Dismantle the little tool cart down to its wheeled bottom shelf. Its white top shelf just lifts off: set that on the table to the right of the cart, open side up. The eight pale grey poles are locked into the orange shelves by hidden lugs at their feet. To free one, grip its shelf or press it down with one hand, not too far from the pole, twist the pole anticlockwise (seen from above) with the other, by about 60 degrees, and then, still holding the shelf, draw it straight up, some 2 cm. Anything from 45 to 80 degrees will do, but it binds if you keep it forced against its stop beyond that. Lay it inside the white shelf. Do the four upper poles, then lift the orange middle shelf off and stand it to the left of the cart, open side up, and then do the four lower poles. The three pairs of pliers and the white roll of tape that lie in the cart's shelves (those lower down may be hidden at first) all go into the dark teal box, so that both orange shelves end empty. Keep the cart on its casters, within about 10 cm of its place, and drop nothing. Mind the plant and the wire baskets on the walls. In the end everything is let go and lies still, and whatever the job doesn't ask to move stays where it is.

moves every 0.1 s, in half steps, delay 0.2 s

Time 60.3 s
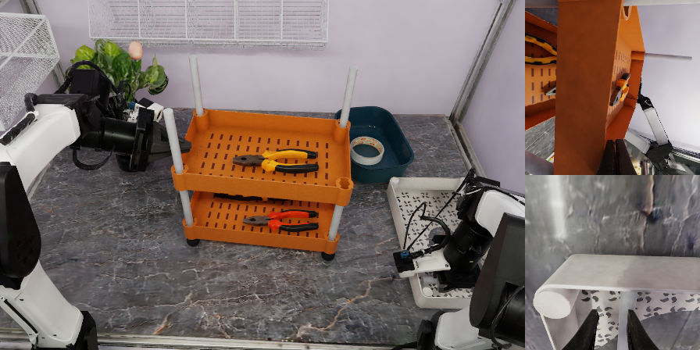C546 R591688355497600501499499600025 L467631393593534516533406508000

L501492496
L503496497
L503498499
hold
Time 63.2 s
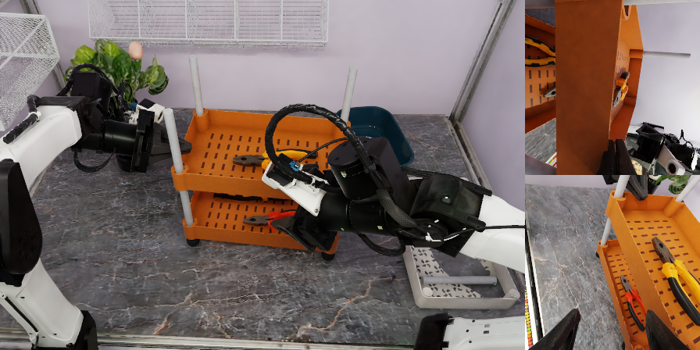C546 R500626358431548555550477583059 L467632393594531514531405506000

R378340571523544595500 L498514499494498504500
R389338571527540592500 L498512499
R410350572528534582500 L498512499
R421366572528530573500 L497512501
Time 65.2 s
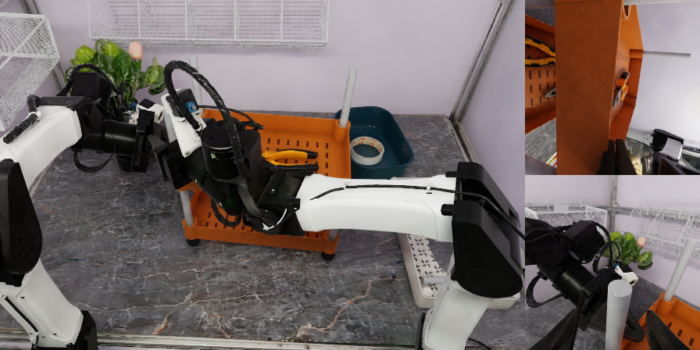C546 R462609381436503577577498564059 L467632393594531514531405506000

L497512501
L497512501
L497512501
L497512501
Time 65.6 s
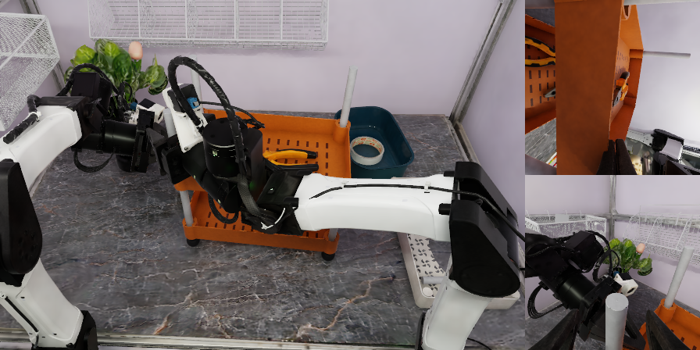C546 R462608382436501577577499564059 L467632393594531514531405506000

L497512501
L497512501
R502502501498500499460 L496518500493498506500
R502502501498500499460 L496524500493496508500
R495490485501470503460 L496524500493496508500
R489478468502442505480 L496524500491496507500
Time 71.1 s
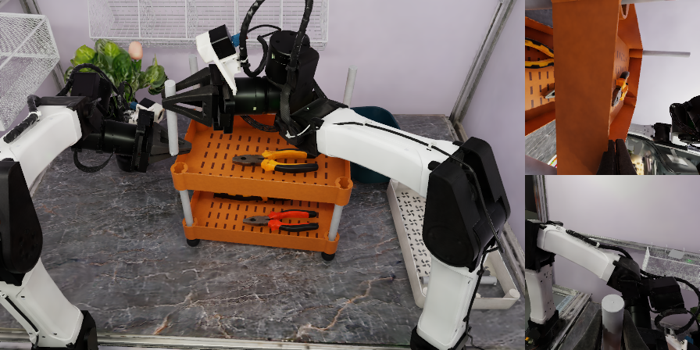C546 R464593377402492480481490598015 L467632393594531514531405504000

R600536425502546468490 L505400515497500497500
R626572431498544454490 L511398543512502492500
R636606448495540442490 L518406565522504487500
R637630463494530433490 L519450561521506485500
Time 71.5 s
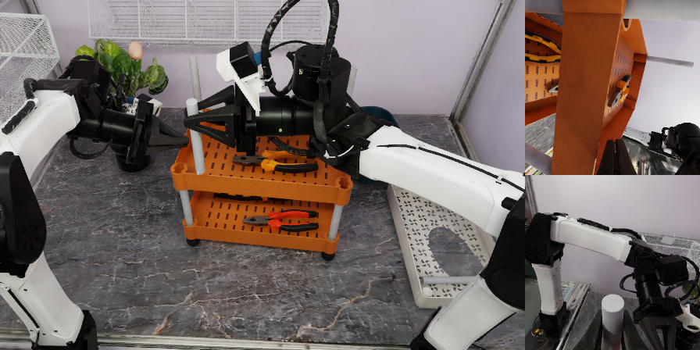C546 R482595361400505501501491600015 L466627398591539515537408513000

R637648467494520427490 L519484550519508484500
R641646473497514426490 L518490524519510484500
R643642470499506425490 L517486507519510484500
R644640472500500423490 L517474496519510484500
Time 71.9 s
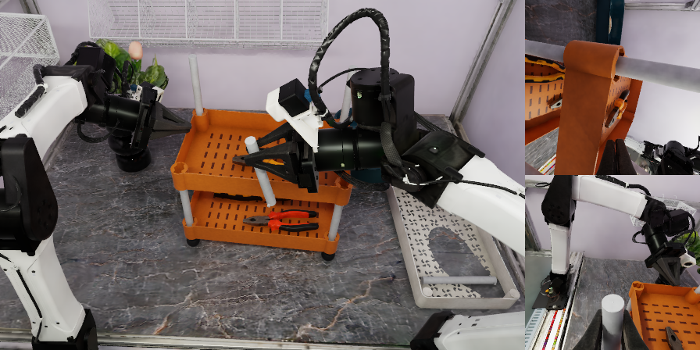C546 R502607357406530515512489599015 L466632406591539515536408515000

R642640476500494423490 L513482494513508488500
R643634480499490425490 L511480494512506492500
R643622480498486426490 L509478493508504495500
R643612480500484429490 L509480493508504497500
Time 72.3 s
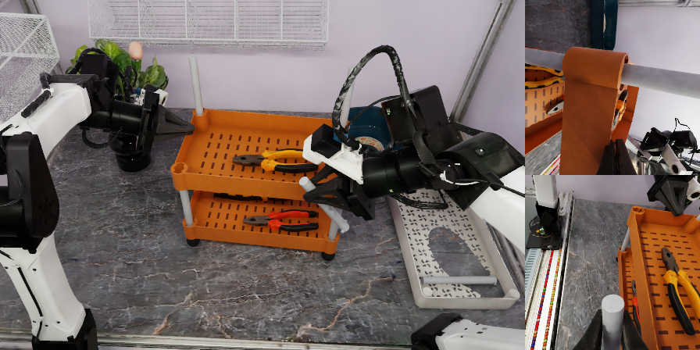C546 R524626357424562520514484598015 L467632406593533514532406510000

R641606484498482433490 L507478492508504497500
R641606490497482435490 L507478492508504497500
R641608495493482435490 L507478492508504497500
R640608503492484437490 L507480494508502497500
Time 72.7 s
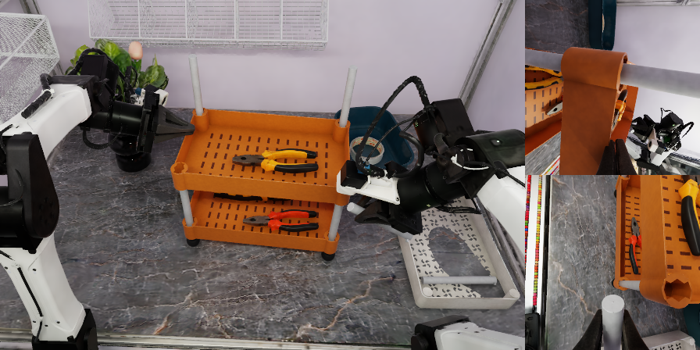C546 R547641358449583524509478597015 L467632406593533514532406510000

R643604513492488439490 L507480494506502496500
R641604514488490444490 L507480494506502496500
R637602517485492449490 L503480497504502495500
R624598518482494457490 L503482499504502495500
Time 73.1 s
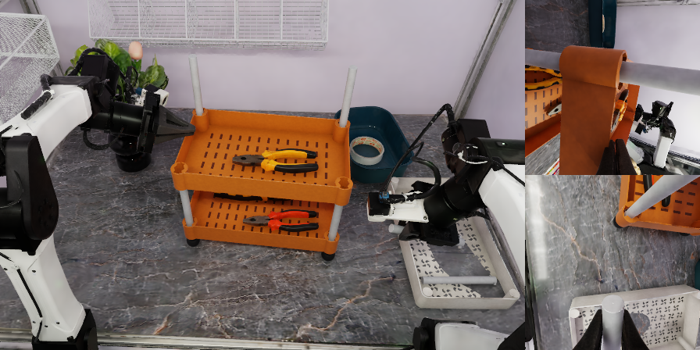C546 R570657361477595520504480598015 L467632406593534515533406509000

R611596517480496464490 L503482499504502495500
R586594516478494474490 L503482499504502495500
R567594515478494481490 L503482499504502495500
R534590507482494491490 L503482499504502495500
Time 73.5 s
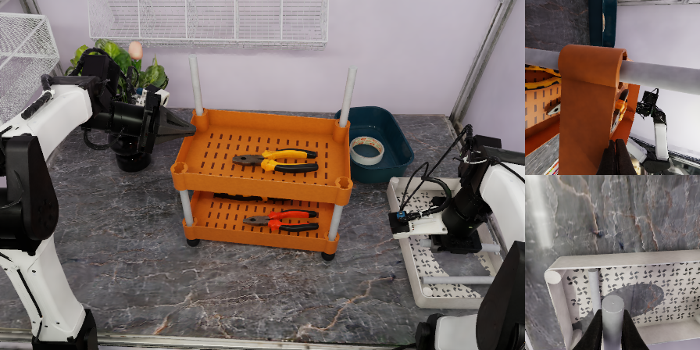C546 R588671365497599512503488599015 L468632405593534514533406509000

R510586502487494499490 L503482499506502496500
R495574490490496505490 L503484499506502496500
R491564484491496507490 L502486501506502496500
R491548479489496506490 L501490503
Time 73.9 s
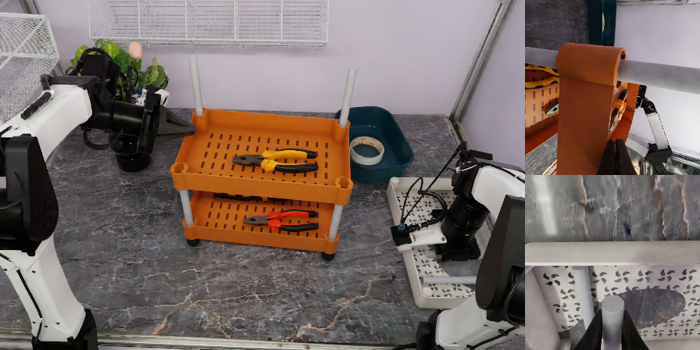C546 R592685366501600505501495600015 L468631405593533514532406508000

R490536477489496506490 L499494502
R489524479489496506490
R491518479489498506490
R492516477488498508514
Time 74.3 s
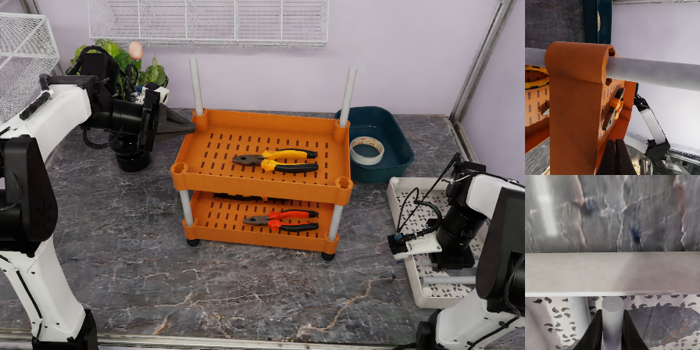C546 R592689366501600505501495600015 L468630405594531514531405507000

R490516477486498508511
R488516476486498508509
R488516476486496508500
R490512477489498506500
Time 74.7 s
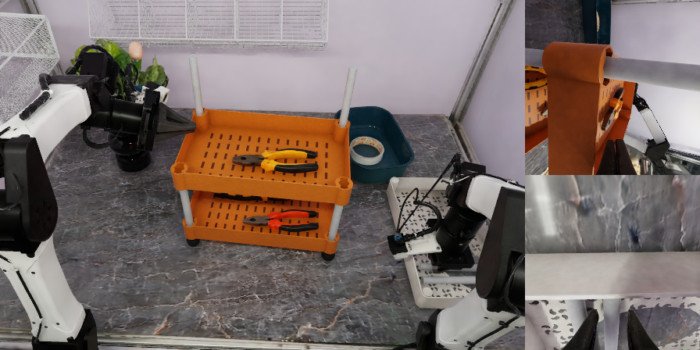C546 R592690366501600505501495600025 L468630405594531514530405507000

R491508479491498507500
R491504484493498506500
R494502489496498505500
R495502492
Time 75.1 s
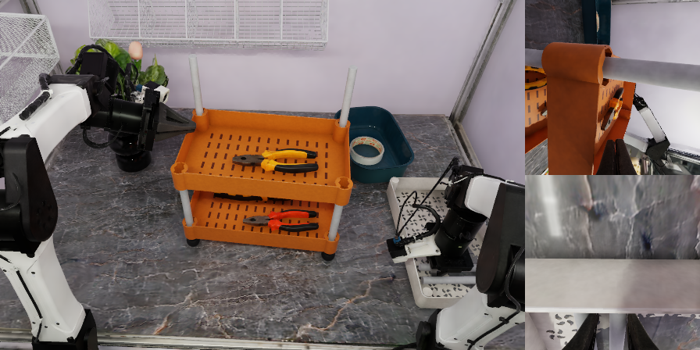C546 R591691364499600501500499600025 L468630405594531514530405507000

R498502495
R500500496
hold
hold
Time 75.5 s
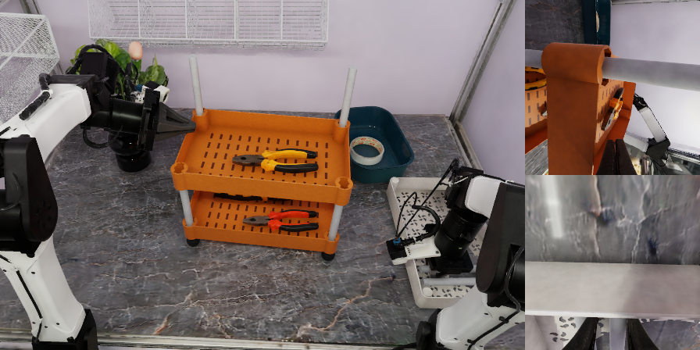C546 R591691364498600501499499600025 L468630405594531514531405506000

hold
hold
hold
hold
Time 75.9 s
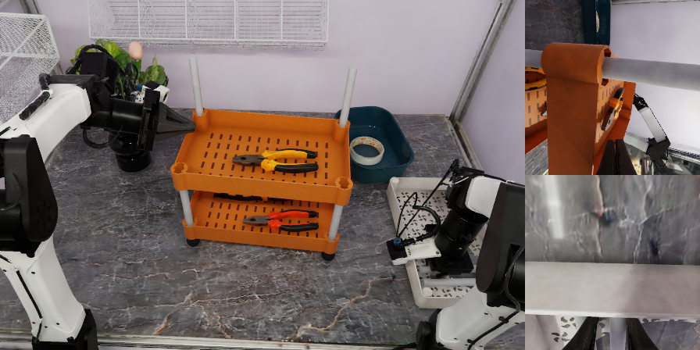C546 R591691363498600500500500600025 L468630405594531514531405506000

R495466492497502501500 L501510503
R489434483495502502500 L500516506
R478390489499504508500 L499524504499498502500
R469358503505506510500 L499530502
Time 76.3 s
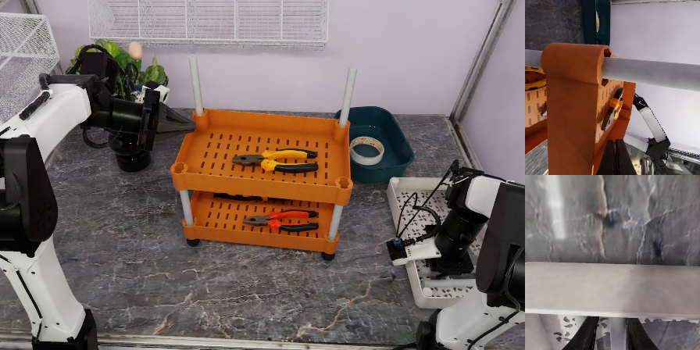C546 R590689362496600497500503600025 L468629405594531514531405505000

R455348517507510516534 L498538499492498503500
R439350519505510521534 L496540499487496506500
R423352526509514527518 L496532500489496506500
R417352530514520529500 L497532501489496506500
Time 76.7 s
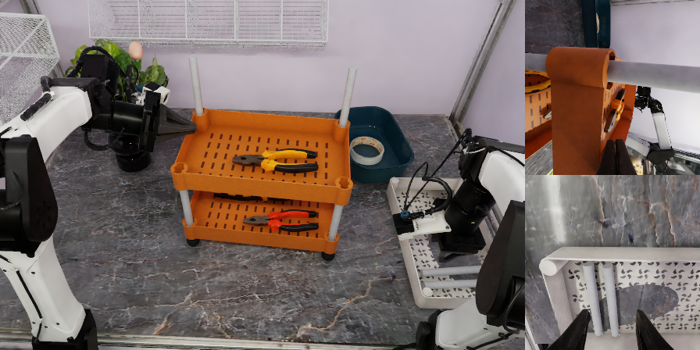C546 R586666366492600503501497600059 L468631406594531515531405505000

R409356542521526534500 L498532499490498505500
R401360552526530538500 L498530499490498505500
R391362565532538545500 L496530499490498505500
R385362575539542547500 L496530499490498505500
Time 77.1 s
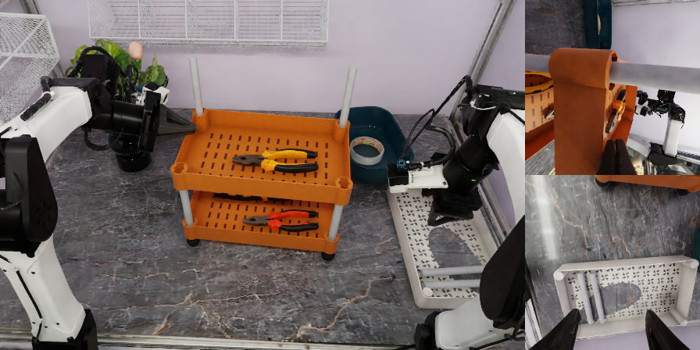C546 R573640374478596519512483598059 L468631406594532515531405505000

R383366579543550551500 L498528499490498503500
R384368584546556552500 L498524499490498503500
R378374592550562558500 L498520499493498502500
R376372600553564563500 L497520501492498503500
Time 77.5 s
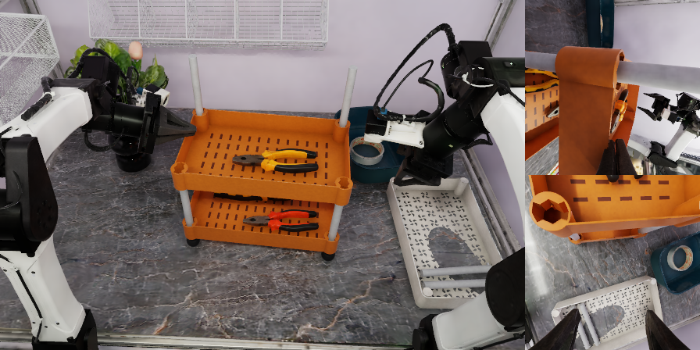C546 R554625382466586537534475591059 L468632406594532515532405506000

R371376605555566569500 L498520499492498503500
R367386609554566570500 L498520499492498503500
R363390605557564576500 L497518501492498503500
R360382602561562580500 L497518501492498503500
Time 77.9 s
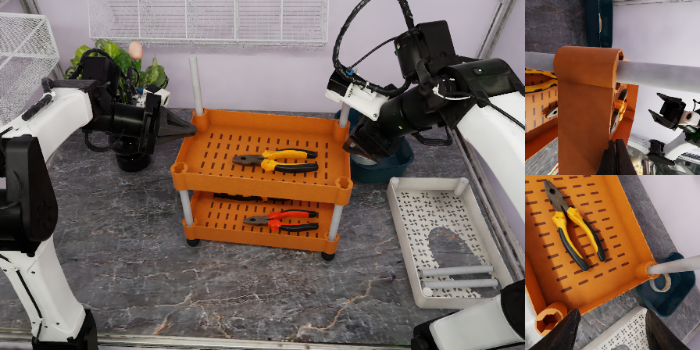C546 R535617390459572556556472578059 L468632405594531515531405505000

R355384598562558584500 L497516501492498503500
R350386594561554586500 L497516501494498504500
R351388586560546588500 L497516501494498504500
R356384577558538587500 L497516501494498504500
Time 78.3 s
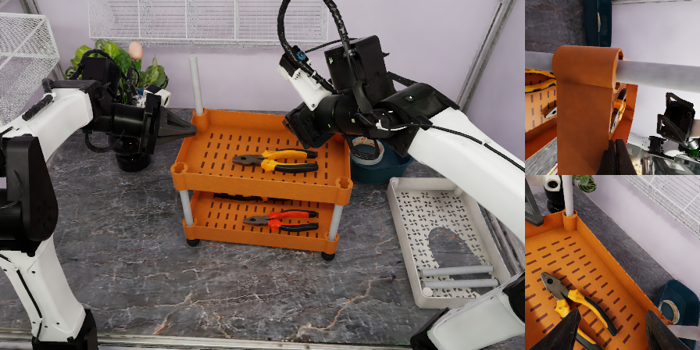C546 R510614400457549576577475559059 L468632405594531514530405505000

R367394566554530581500 L497516501494498504500
R378402556552524576500 L497516501494498504500
R391406548547516567500 L497516501494498504500
R400404543542510563500 L497516501494498504500
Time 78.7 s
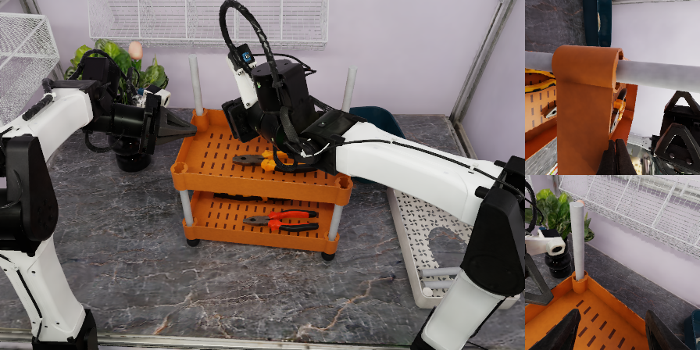C546 R486616410458526587587484547059 L468632405594531514530405505000

R426406546534504552500 L497516501494498504500
R444414549525502542500 L497516501494498504500
R463420546519502533500 L497516501494498504500
R471426542517502528500 L497516501494498504500
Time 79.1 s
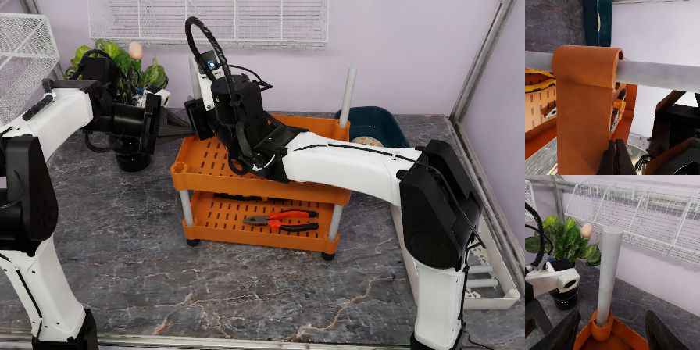C546 R471617417457513589589490544059 L468632405594531514530405505000

R484436535514504525500 L497516501494498504500
R488444525512504524500 L497516501494498504500
R490448513513502522500 L497516501494498504500
R493448508511502521500 L497516501494498504500
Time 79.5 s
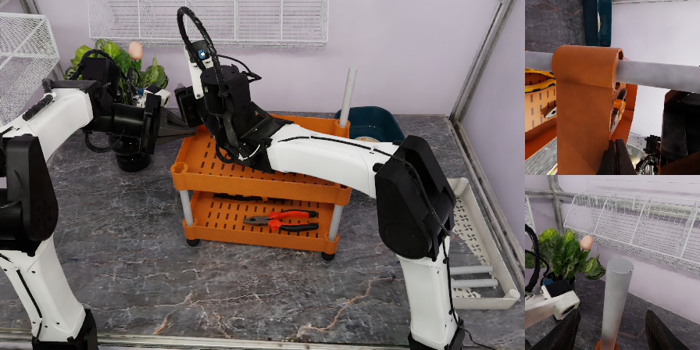C546 R468615423458510590590492543059 L468632405594530514530405506000

R496446505511502521500 L497516501494498504500
R496442505513502522500 L497516501494498504500
R497444503513502522500 L497516501494496504500
R497444503513502522500 L497516501493498506500
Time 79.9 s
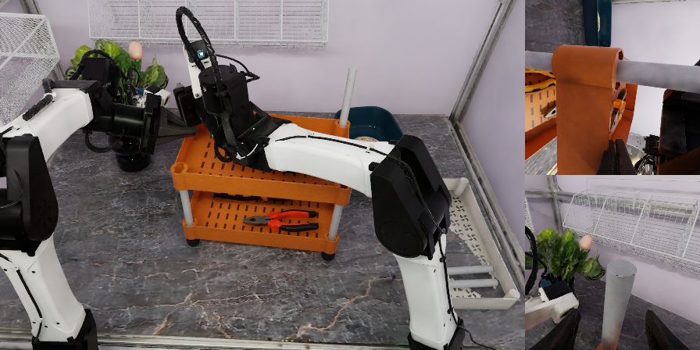C546 R467616423458510590590492543059 L468632405594530514530405506000

R497448503512502520500 L497516501493496506500
R497456501511502517500 L497516501493496506500
R499470502508500512500 L497516503493496506500
R500484500504500506500 L495516502493496506500
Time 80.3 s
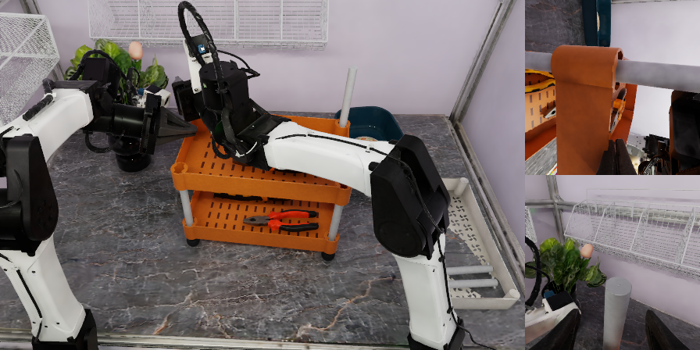C546 R467611424458505590590497543059 L468632405594530514530405505000

R500496500 L495516502493496506500
L497516503493496506500
L497516501493496506500
L497516503493496506500
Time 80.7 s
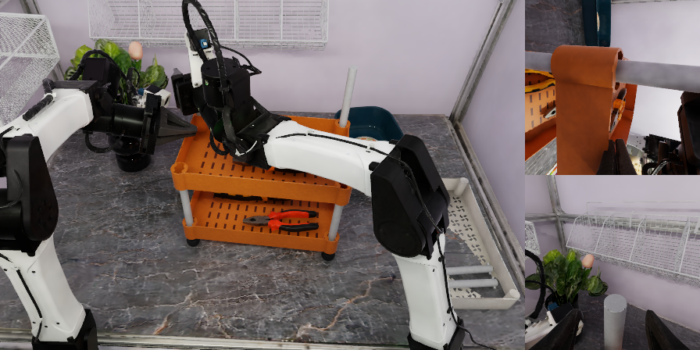C546 R467608424457501590590499543059 L468632405594530514530405505000

R500502500500500500460 L495520502493496506500
R500502500500500500460 L495526502491496507500
R492486488502472501460 L497526503491496507500
R484470475505444504480 L497524503491496507500
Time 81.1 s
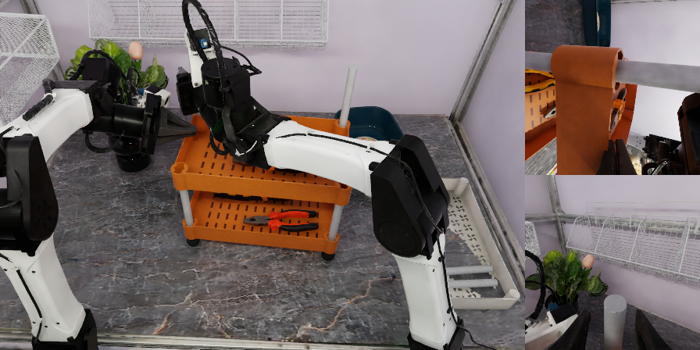C546 R467608424457501590590499543020 L468632405594530514530405505000

R479488472502422501486 L497526503491496507500
R476504467500410500486 L496524500491496507500
R480502462500404500486 L496524500491496507500
R485500456500402500490 L496524500491496507500
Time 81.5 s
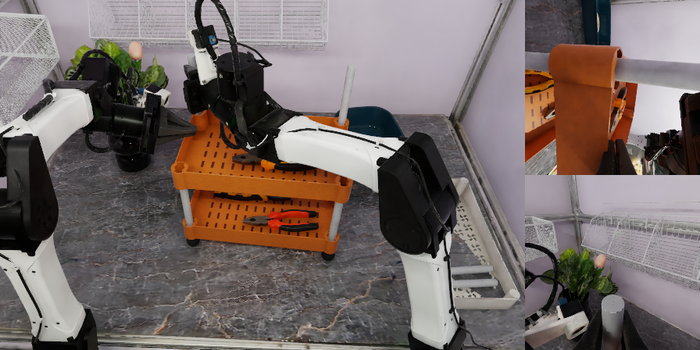C546 R466608425432502574574500568015 L468632406594530514530405505000

R490502453499402497490 L496524500491496507500
R494502455499404497490 L496524500491496507500
R497502463497412497490 L496524500491496507500
R502502467497420497490 L496524500491496507500
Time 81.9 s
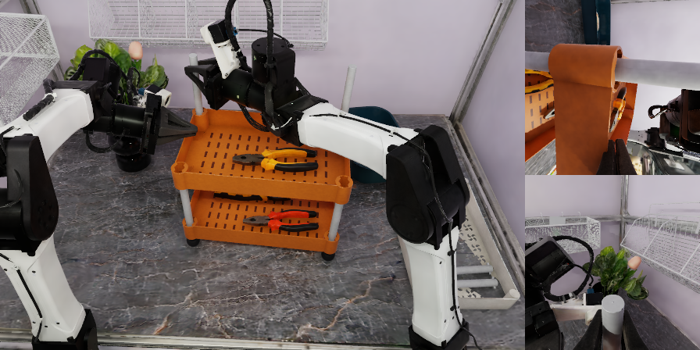C546 R466608423410501543543502590015 L468632406594530514530405505000

R500504478499438497490 L487566501479492520500
R498504489501454498490 L478606500466486532500
R500504489501472498490 L469636497456484541500
R499502491501486498490 L462664492448482551500
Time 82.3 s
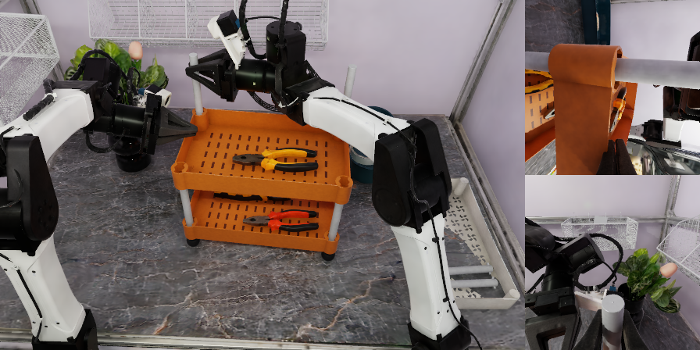C546 R465608423400501510510503599015 L468632406594530514530405504000

R502488490504494500490 L458680488444480556500
R504474489506496502490 L453688482440480560500
R506452485509496504490 L453684482443480559500
R507430481513496505490 L454684480443480559500
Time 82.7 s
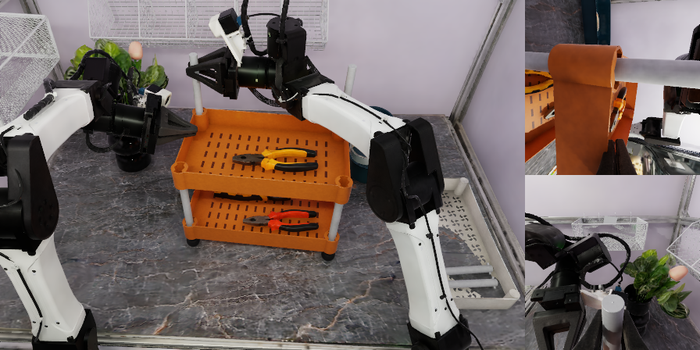C546 R465608423400501507507503600015 L468632406594530514530405504000

R512410475520496510490 L454684480443480559500
R517388466528496515490 L454684480443480559500
R522374461535496520490 L454684480443480559500
R524358456539496522490 L456684481443480559500
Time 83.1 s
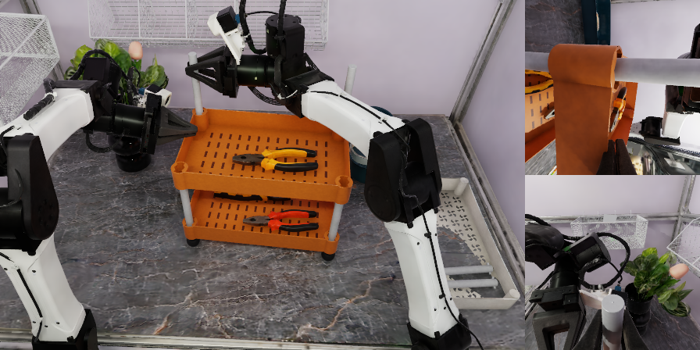C546 R465608423400502507507505600015 L468632406594530514530405504000

R524360456539496522490 L456684481443480559500
R523360457539496522490 L454684480443480559500
R523360457539496522490 L454684480443480559500
R523360457539496522490 L454684480443480559500
R523362457539496522490 L476594489468488533500
R523362457539496522490 L499504497496498505500
R523364457537496521490 L499510497495496507500
R522368459536498523490 L498524499491496507500
R521378463534498522490 L495526502490494509500
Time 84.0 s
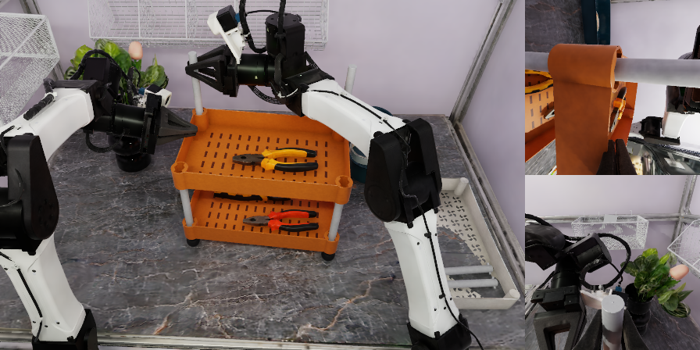C546 R465606423400502506506503600015 L468632406595529513529404504000

R521386467533500521490 L493530502489494511500
R520396469530500518490 L493530502489494511500
R515414473526502516490 L494532504489494511500
R497518503 L495524502490494509500
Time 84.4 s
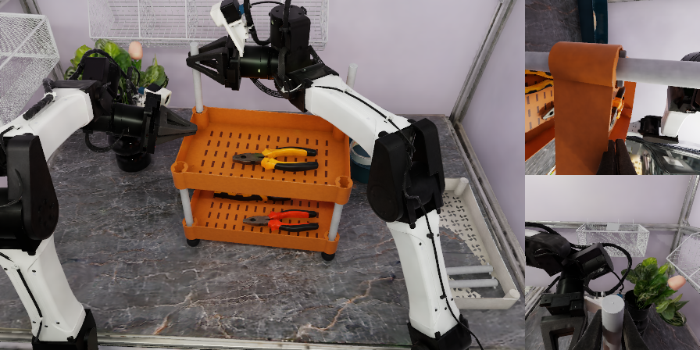C546 R471580414401485504507479598015 L468632406595529513529404504000

R460652564460502476490 L495524502490494509500
R427736616435502462490 L495524502492494510500
R426744619430502458490 L495524502492494510500
R442700593441502464490 L495524502492494510500
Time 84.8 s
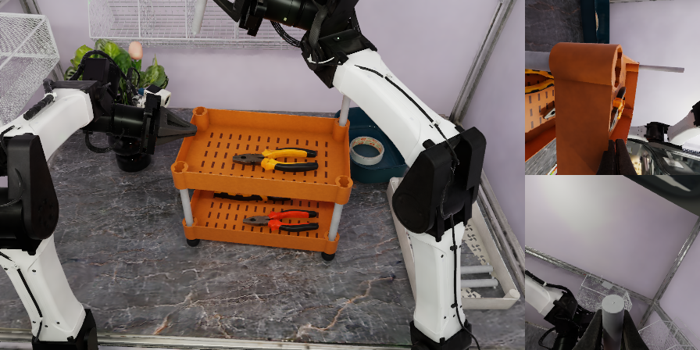C546 R475564407403475499509463593015 L468632406595529513529404505000

R465632557456502474490 L495524502492494510500
R483568528473502485490 L495524502492496510500
R493532512484502492490 L495524502492496510500
R495520507490500494490 L495524502492494510500
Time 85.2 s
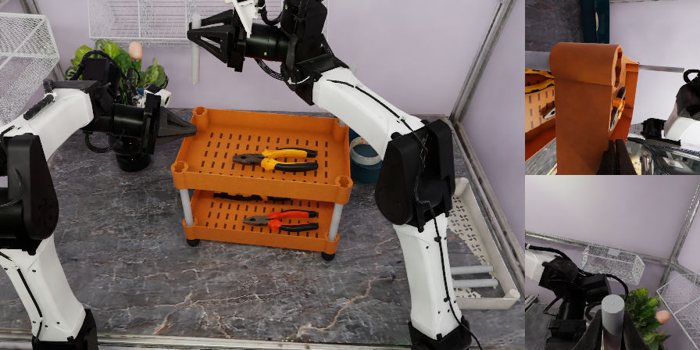C546 R469587417401488504506484598015 L468632406595529513529404505000

R496516505493500495490 L495524502492494510500
R497510503 L495524502492494510500
R497504501 L495524502492496510500
L495524502492496510500
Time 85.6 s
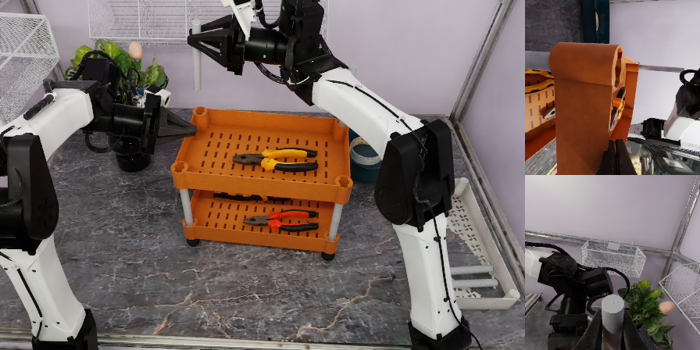C546 R469590418401491505506488599015 L468632406595529513529404505000

L495524502492494510500
L495524502492494510500
R499494497 L495524502492494510500
R501494498 L495524502492496510500
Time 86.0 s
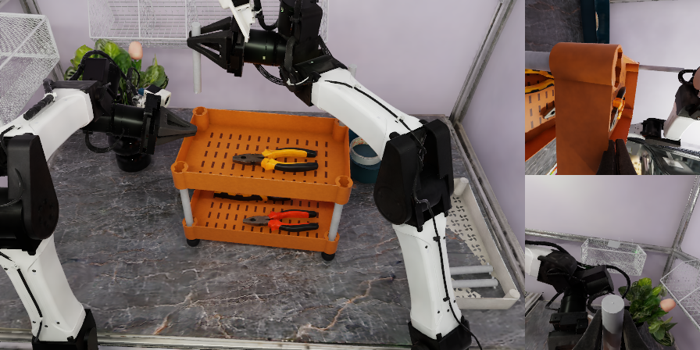C546 R468591418400492505506489599015 L468632406595529513529404505000

R501492498 L495524502492496510500
R501494498 L495524502492494510500
R501494498 L495524502492494510500
L495524502492494510500
L495524502492496510500
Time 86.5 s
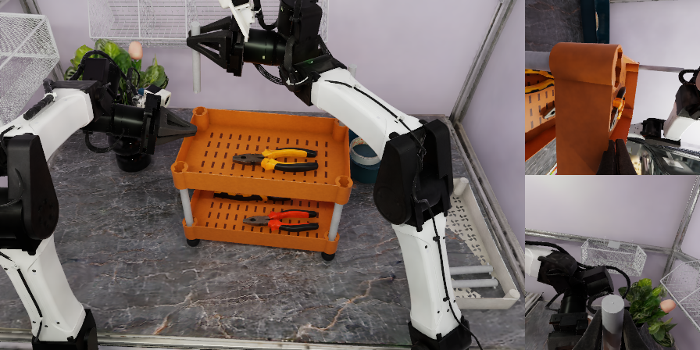C546 R468590418401491505506489599015 L468632406595529513529404505000

R533494498505516493490 L501490498493498506500
R565492497507532483490 L505454493494500504500
R616500478504548467490 L511436504503498514500
R657488454508558458490 L518418514515498521500
R689484432509556448490 L548386531545498528500
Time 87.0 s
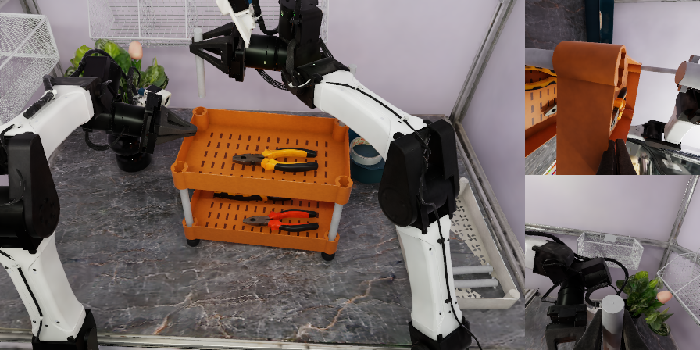C546 R472595418401500515514489598015 L468632406593536513534407511000

R698496422508550441490 L574354546571500532500
R687528420500536434490 L598346547588504532500
R677568421490526427490 L602354548595506532500
R666606425478514423490 L597380548591504531500
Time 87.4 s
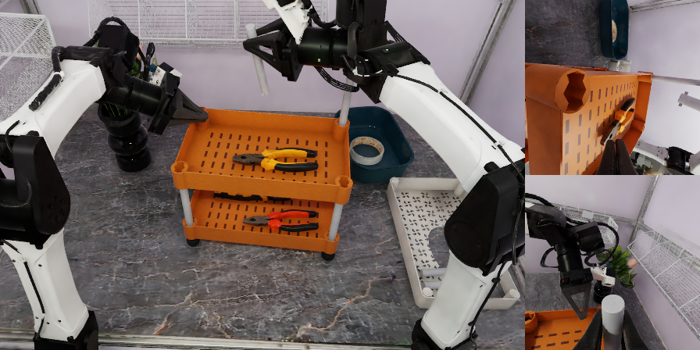C546 R502585407411518542537473589015 L478622411582553521555417495000

R661614421477506422490 L593394553590502533500
R657622415473496425490 L592408551590502533500
R653622409472488427490 L594408551593504532500
R646618406475484430490 L591424546590508528500
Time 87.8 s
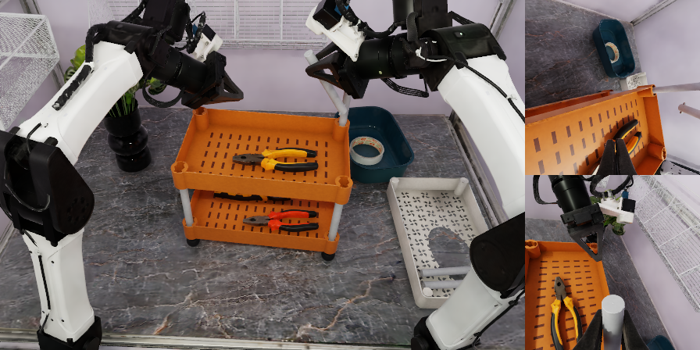C546 R530601400431555547533466588015 L496619417566565538575443467000

R639610406479480434490 L591434548588510528500
R632610409479478438490 L585440546584510522500
R628616412478478440490 L582444543580510516500
R621624427479482445490 L574446535574510509500
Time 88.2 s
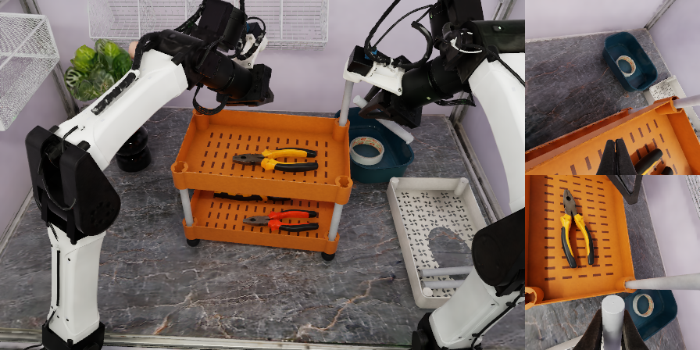C546 R550615393449576540519465592015 L508624420553567552583471452000

R615626442482484446490 L569440533569510503500
R610632448481486450490 L558428527564510495500
R610636455480490452490 L550420521560510489500
R603642456478494457490 L537442510540512485500
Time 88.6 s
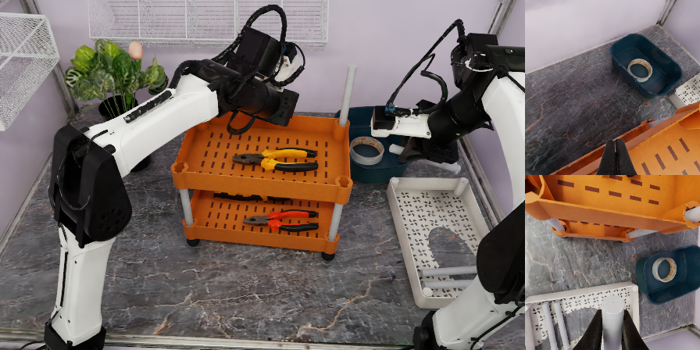C546 R569636386471592527505473596015 L516632423544561565584497446000

R598648458475496460490 L529466496522514483500
R583640457477498465490 L524478488510514487500
R573632460479500471490 L521490485504516491500
R558622462481504478490 L520490482500516494500
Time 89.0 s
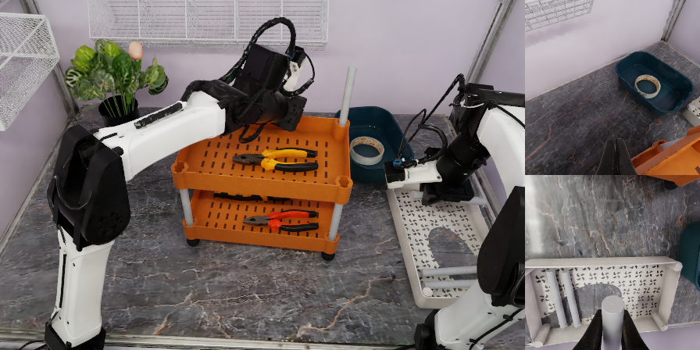C546 R584659381490599514498485599015 L518632427544551574585503447000

R546616464481506482490 L519490479498516493500
R526604471487504490490 L518490477498516495500
R509594476490504498490 L518490477497516497500
R501578475490502503490 L518492477495516496500
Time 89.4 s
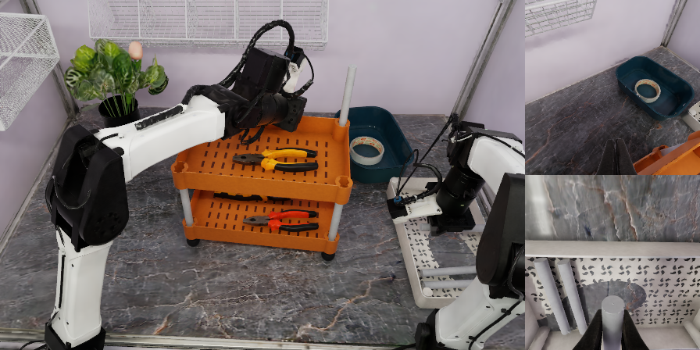C546 R591678377501600506499494600015 L518632427545549575585503447000

R496566471490502505490 L518490477495516496500
R494548466489502506490 L517490479497516497500
R494538461486502508490 L516490481497516497500
R493524463486504508490 L516490481497514497500
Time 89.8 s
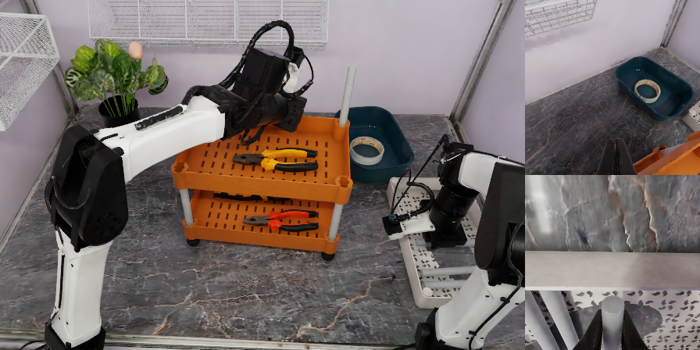C546 R591688377502600505498495600015 L518632427545549575585503447000

R491518462486504508490 L513492484497512497500
R489514461486502508514 L509492488499508497500
R490514460486502508511 L507492494
R491514458486502508509 L503494499
